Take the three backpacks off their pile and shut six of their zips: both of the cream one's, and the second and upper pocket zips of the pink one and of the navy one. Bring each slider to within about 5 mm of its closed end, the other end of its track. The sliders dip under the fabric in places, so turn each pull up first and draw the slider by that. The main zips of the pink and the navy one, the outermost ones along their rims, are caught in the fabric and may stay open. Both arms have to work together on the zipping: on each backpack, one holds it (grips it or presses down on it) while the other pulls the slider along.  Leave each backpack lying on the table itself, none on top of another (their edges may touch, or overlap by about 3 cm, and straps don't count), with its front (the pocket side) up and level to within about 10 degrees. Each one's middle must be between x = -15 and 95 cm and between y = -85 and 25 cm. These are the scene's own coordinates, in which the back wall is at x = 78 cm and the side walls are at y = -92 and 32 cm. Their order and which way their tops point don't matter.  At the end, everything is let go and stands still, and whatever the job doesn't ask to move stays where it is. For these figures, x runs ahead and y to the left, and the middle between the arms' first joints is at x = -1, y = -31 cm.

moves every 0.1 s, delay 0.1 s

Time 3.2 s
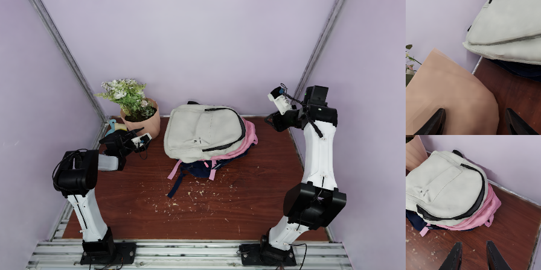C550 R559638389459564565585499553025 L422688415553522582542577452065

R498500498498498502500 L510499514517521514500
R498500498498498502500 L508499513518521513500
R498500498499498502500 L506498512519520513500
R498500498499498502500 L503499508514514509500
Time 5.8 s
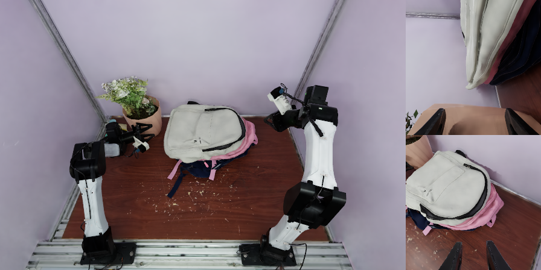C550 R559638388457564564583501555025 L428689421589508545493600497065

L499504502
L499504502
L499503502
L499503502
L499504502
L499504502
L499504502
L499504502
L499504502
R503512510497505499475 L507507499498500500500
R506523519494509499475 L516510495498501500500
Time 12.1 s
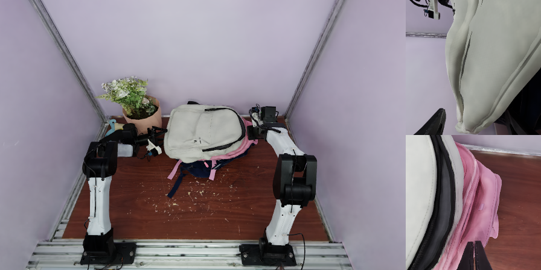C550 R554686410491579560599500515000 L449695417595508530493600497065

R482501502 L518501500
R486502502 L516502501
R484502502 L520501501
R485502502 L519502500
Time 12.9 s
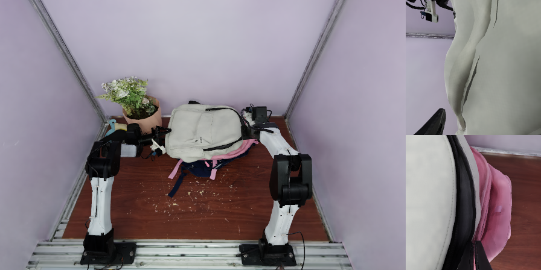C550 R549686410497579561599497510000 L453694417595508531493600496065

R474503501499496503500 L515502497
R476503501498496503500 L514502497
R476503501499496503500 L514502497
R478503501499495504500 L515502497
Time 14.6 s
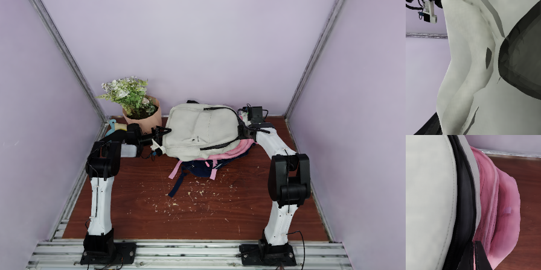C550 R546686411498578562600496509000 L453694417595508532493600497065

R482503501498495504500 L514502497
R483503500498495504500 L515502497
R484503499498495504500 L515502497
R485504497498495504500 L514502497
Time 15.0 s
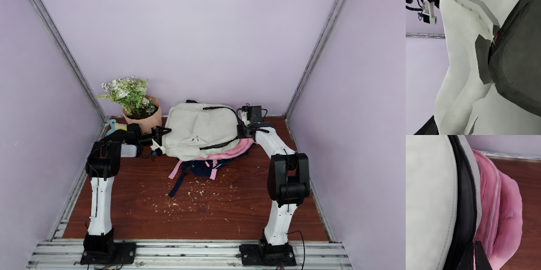C550 R545685412497578562599496509000 L453694417595508532493600497065

R485504497498495503500 L515502497
R491491497498495504519 L514502497500501501460
R498477497498495504519 L514502497500501501460
R503468496498495504515 L516498497501501501460
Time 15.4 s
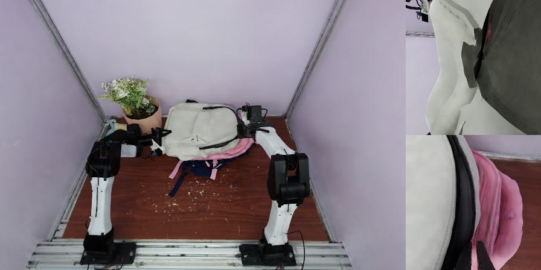C550 R546684412498578562600496509011 L453695417594508532493600496041

R500459495499494504500 L517500496499501501465
R507454494500497502500 L515501496498501501467
R517457491 L511502496498501501467
R521456487498504497500 L510502497498500501467
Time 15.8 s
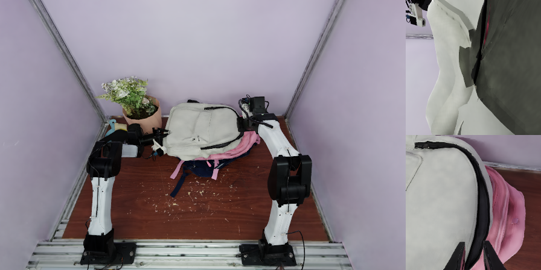C550 R541672412487577562599503517018 L454694417595507532493600498034

R522456483498505497500 L509502497
R521457482498506496500 L509502497
R522456478498506497500 L509502497
R522454475499506497500 L509502497
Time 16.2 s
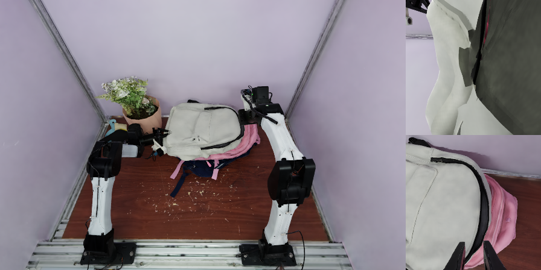C550 R541660411485577562598504518018 L455694417595507531493600499034

R523456474499507497500 L508502497
R522455470499507497500 L507502497
R522453467500507497500 L504502497
R523453466500508497500 L501502498
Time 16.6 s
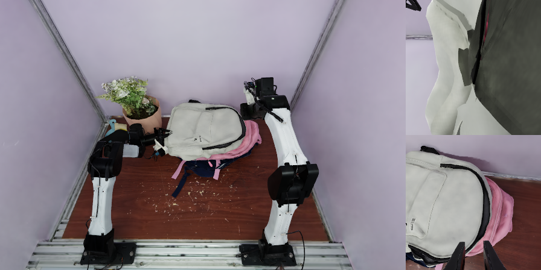C550 R541648406485577562598505517018 L457694417595507532492600499033

R523466472503493485500 L500489496500500497490
R522479479505479472500 L500476494503499493490
R522491485506466460500 L501465489505499490490
R521493489508460454500 L500453486507500487490
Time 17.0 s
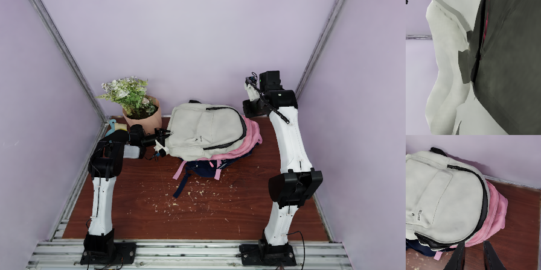C550 R541639401485576563595494529018 L458694416594506532494600499033

R521492492509456452500 L503445479510502488490
R521491493510454451500 L506439472513503489490
R517499490505465460500 L510440466517504493490
R513509487499476469500 L511442464519504496490
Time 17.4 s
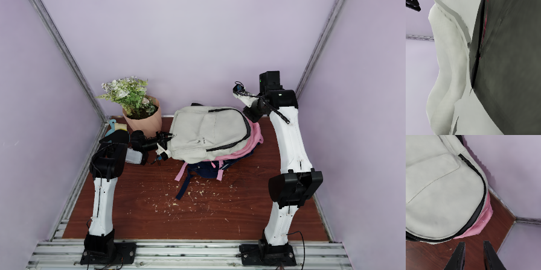C550 R542640400486576563564458565018 L462691408595499530502600495031

R511514486495487477500 L508447470521502498490
R511520484492493480500 L506452470523502500490
R513525483489496482500 L505457469524502501490
R515527484489498483500 L503461471523501501490
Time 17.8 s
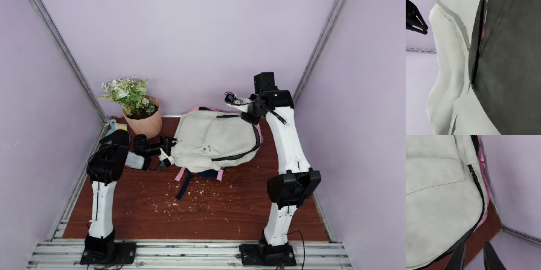C550 R539642398487579560540449576018 L469687395597499523501600497031

R516527483488498483500 L504465470522502501490
R515530483487497483500 L504468469522502501490
R516528484488498484500 L502471473521501501490
R515530482487497483500 L503475473521501501490
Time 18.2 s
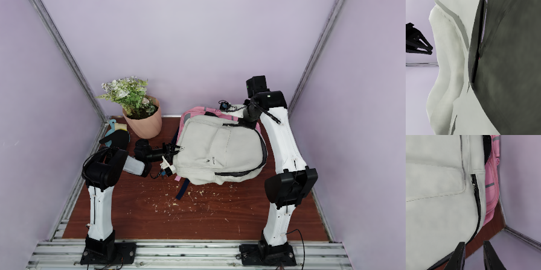C550 R536647394491585552529452583018 L474686382598502517497600504030

R515531480486496481500 L505479473521502501490
R517525483488497483500 L501481481519501500490
R520518487491499487500 L502488484516502500490
R524511491494502490500 L502493486515502501490
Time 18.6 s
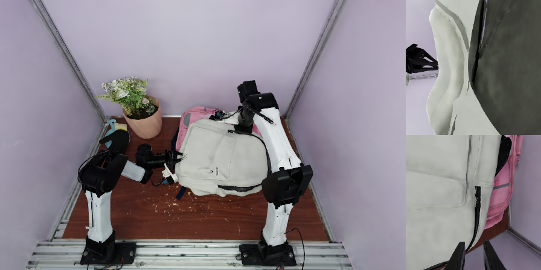C550 R534654391496590544518457588018 L478686373599504514494599514030

R524508493495503491500 L502498488513502501490
R524507494496504492500 L503501489511502501490
R523507494496504492500 L501501493509501500490
R523506495496504492500 L497498500507500499490
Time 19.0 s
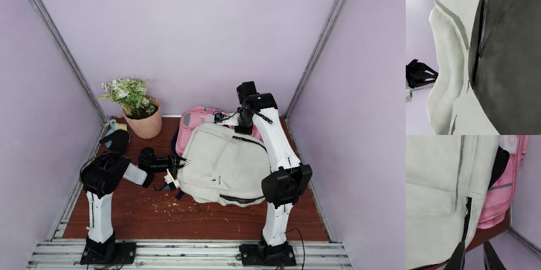C550 R534655390497590543517458589018 L482689366599506510492597523030

R523506495496504492500 L495499503507499499490
R522506495496504493500 L495499504506498499490
R522505495497504493500 L496501503506499499490
R522504495497504493500 L496502503506499499490
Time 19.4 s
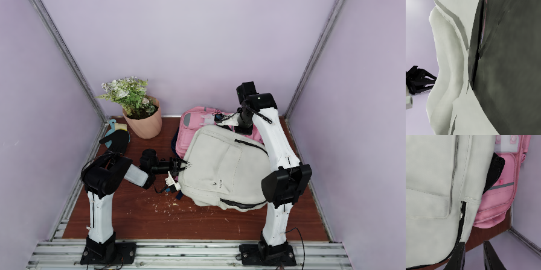C550 R534655390498591542516459589018 L483690364599507508491596525030

R522504495497504493500 L496503504506498499490
R522504495497504493500 L495502504505498499490
R522504495497504493500 L495501505505498499490
R522504495497504493500 L494499507504497499490
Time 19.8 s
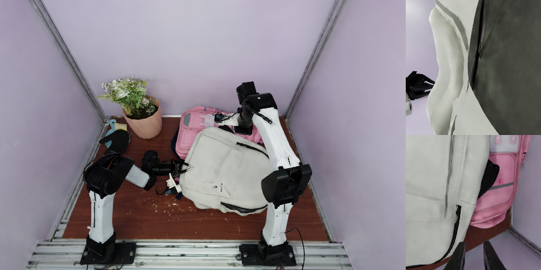C550 R535655390498591542516459590018 L484692363599508507490596528030

R518504495497503494500 L493498507503497499490
R514503497498502496500 L493498508503497499490
R510502498499502497500 L492497508503497498490
R507502498 L492497508502497498490
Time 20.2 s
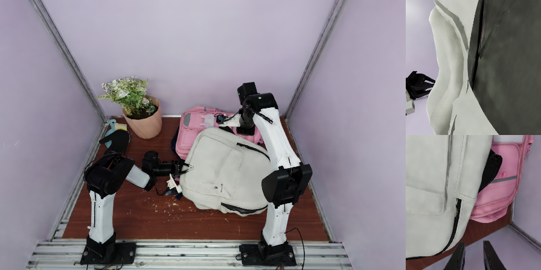C550 R538656389503591541516459590018 L485693362599508507490595529030

R506502498 L492497508502497498490
R505500499 L492497508502497498490
R504498500 L492497508502497498490
R504498500 L492497508502497498490
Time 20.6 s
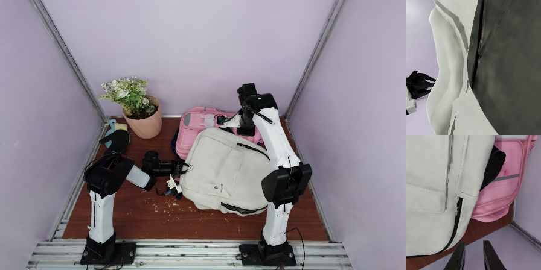C550 R538657388504592540516460590018 L485693362599508507490595529030

R504498500 L492497508502497498490
R504497500 L493496507502498498490
R504498500 L495495506
R504498500 L495495506
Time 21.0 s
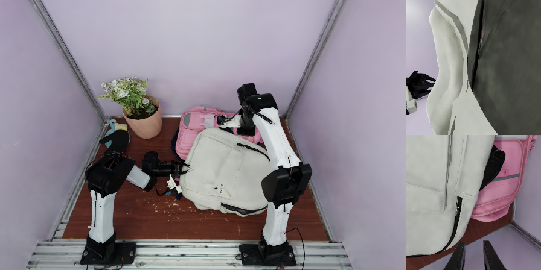C550 R538657388504592540516460590018 L484693362599508507490595530030

R504498500 L495495506
R504498500 L496495506
R504498500 L496495506
R503498500 L496495506
R503497500 L496495506
R501497500 L496495506
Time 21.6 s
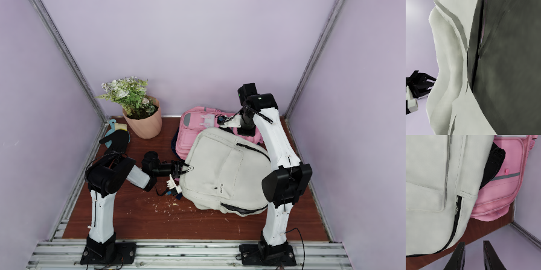C550 R539657389504592540516460590018 L484693362599508507491595530030

R501497499 L496495505
R501497499 L497496504
R501497499 L498496504
R501497499 L499496504
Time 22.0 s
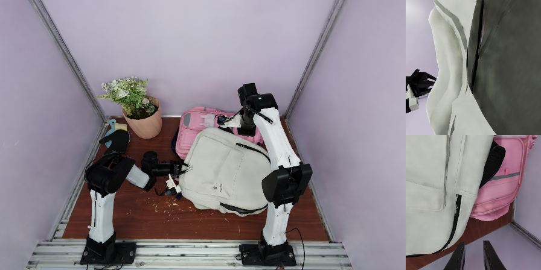C550 R539657389505592540516460590018 L484693362600507506491595529030

R501497499 L499496504
R501498499 L499497504
R499512501497504495500 L499497504
R498527503494507489500 L499497503
R498526503494507490500 L499497503
R496535502491507489500 L500497503
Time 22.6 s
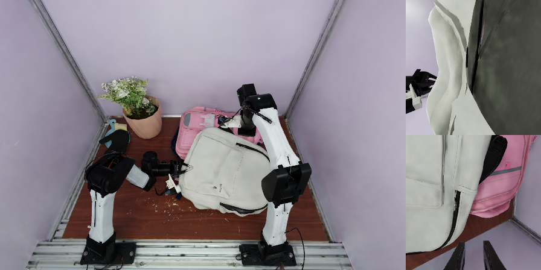C550 R540659389510592538517460590018 L483693363600507507491595529030

R497536501491506489500 L499497503
R498535500492506489500 L499497503
R497529499493505491500 L499497503
R497525499494504494500 L499497503
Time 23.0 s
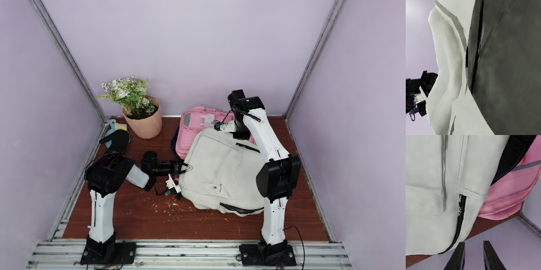C550 R540668390521593531518465592018 L483693363600507507491595529030

R498521499494503496500 L500497503
R498520499494502497500 L500497503
R497520499494501498500 L500497503
R496520498494501498500 L500497503
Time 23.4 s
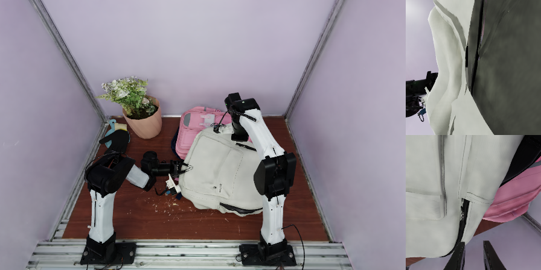C550 R540672390525593528519468593018 L483693363600507507492595529030

R496519498494500498500 L500497503
R497519498494500498500 L500497503
R497519497494500498500 L500498503
R497517497495500498500 L500498503
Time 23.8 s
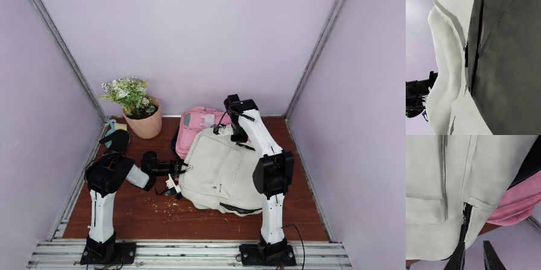C550 R540675390525593525519470594018 L483693363600507507492595530030

R496513498496500499500 L500498503
R496511499497500499500 L500498503
R496510500 L500498503
R496510500 L500498503
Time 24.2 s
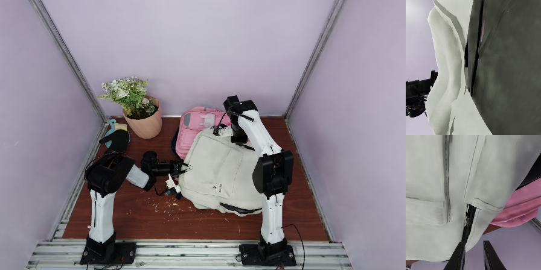C550 R540676389526594523518471594018 L483693363600507507492595530030

R496510500 L500498503
R496510500 L500498502
R496510500 L500498502
R496509500 L500498502
R497505499 L500498502
R498501499 L500498502
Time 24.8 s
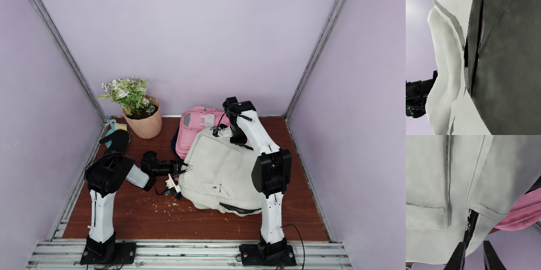C550 R539678389526594521518473595018 L483692363600507507492595530030

L500498502
L500498502
L500499502
L500499502
L500499502
L500499502
L500499502
L500499502
L500499502
hold
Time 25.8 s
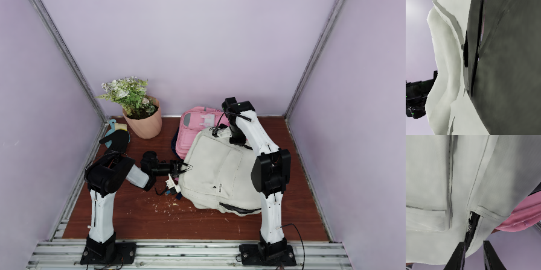C550 R539679389526594521518473595018 L483692363600506507492595530030

hold
hold
hold
R501507501500501496500
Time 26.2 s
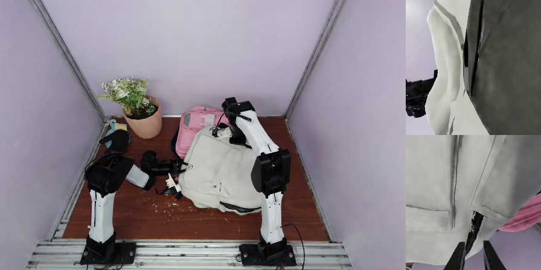C550 R539679389527594521518473595018 L483692364600506508492595531030

R501513503500501492500
R501519504500501492500
R501522507501501493500
R502521509502501495500
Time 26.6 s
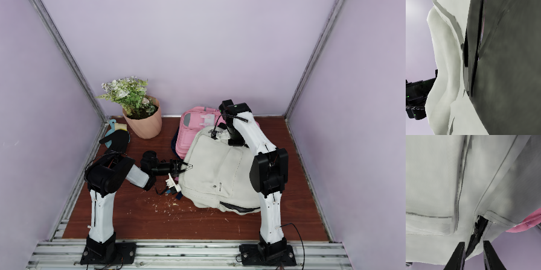C550 R539682389532593520517473595018 L483692364599506508492595531030

R501517511503501497500
R500511510503501499500
R497510509
R496511507501500501500
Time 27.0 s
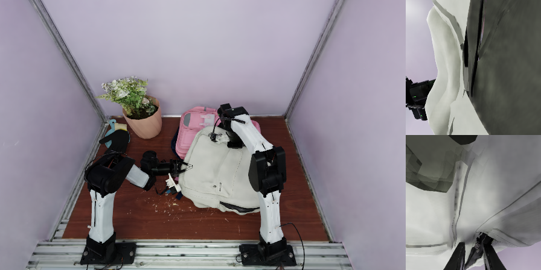C550 R539686390535591521517472595018 L483692364599506508492595531030

R496513505499500502500
R495515505
R494516505498500503500
R493517504498500503500
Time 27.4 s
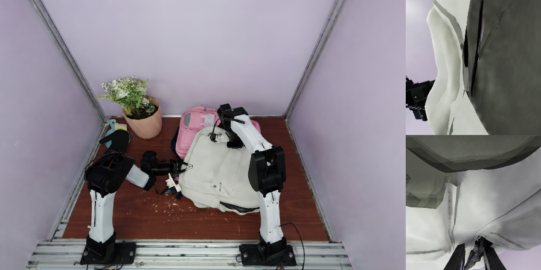C550 R539687391535591521517472594018 L483692364599506508492595531030

R494516504498500503500
R495515504
R494515504
R494515504
R495514504
R495515504
R495514504
R494514504
R495514504
R494514504
R495514504
R494514504
R495514504
R495514504
R495514504
R494514504
R495514504
R495514504
R495513503
R495513503499500502482
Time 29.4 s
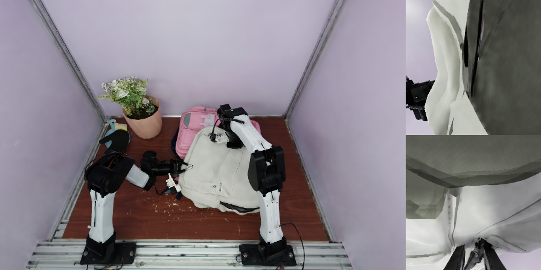C550 R539687391535591520517472595018 L483692364599506508491595531030

R495513503498500502482
R495514501498499502493
R494514501497499503495
R494514501497499503495
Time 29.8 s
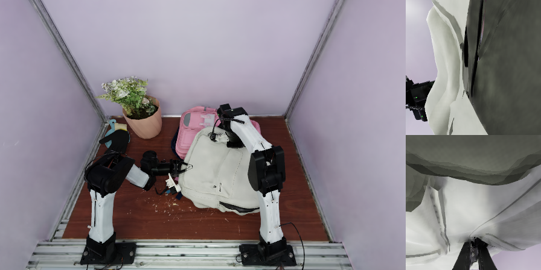C550 R539687392535591522517471594006 L483692364599507508491595530030

R494514500497499502495
R494514501497499502495
R494514501497499503495
R494514501498499503495
R494514501497499503495
R494514501497499502495
R495514500497499502495
R494514501497499502495
R494514501497499503495
R497506500500497509495
R500498500502495515495
R499498498503493521495
R496497500504491526495
R496497500504491528495
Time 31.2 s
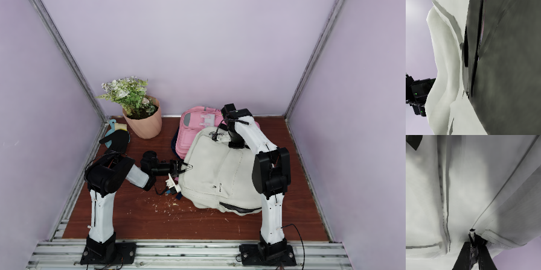C550 R539687391525594525518470594006 L483692363599507508491595531030

R496497501504490528495
R495496501504490528495
R495496501505489528495
R495496500505489528495
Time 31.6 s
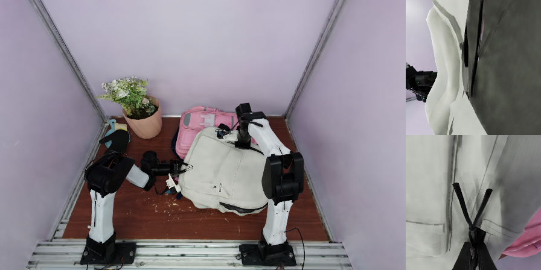C550 R539687391498596529519472594006 L483692363599507508491595530030

R496496500506489528495
R496496500506489527495
R496496499506489527495
R496496499506489526495
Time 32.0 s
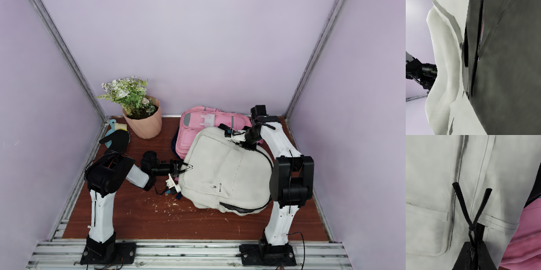C550 R539686391471590532520473594006 L483692363600507508491595530030

R496496498506489526495
R496496498506489526495
R496497498506489527495
R496497499507489527495
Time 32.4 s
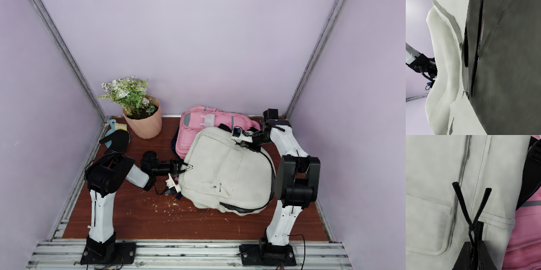C550 R540685390447579532520475595006 L483692363600506508492595530030

R496497499507489528495
R496497499507489527495
R496497499507489527495
R496497499506492520495
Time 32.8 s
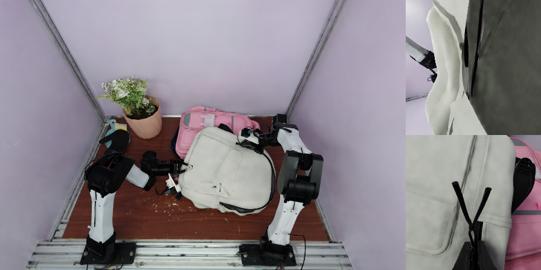C550 R540685390427561531520476595006 L483692363600506508492595530030

R497497500505495512495
R497498501504497505495
R497498501504498503495
R498498501503498502495
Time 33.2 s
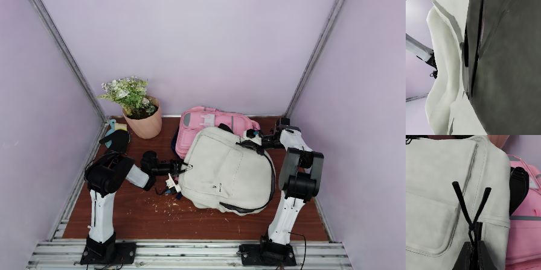C550 R540685390419551530519476595006 L483692363599506508492595531030

R498499501503498502495
R498499501503498502495
R498499501503498502495
R498499501503498502495
R498499501503498502495
R498499501503498502495
R498499501503498501495
R498499501
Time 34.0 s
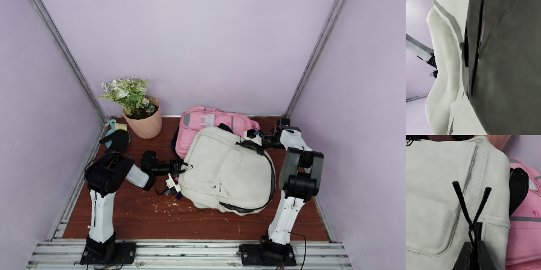C550 R540684390418549529519475595006 L483692363599506508491595531030

R498499501
R498499501
R498499501
R498499501
R499500500501500500535
R500500500500500500535
R496492498498502493525
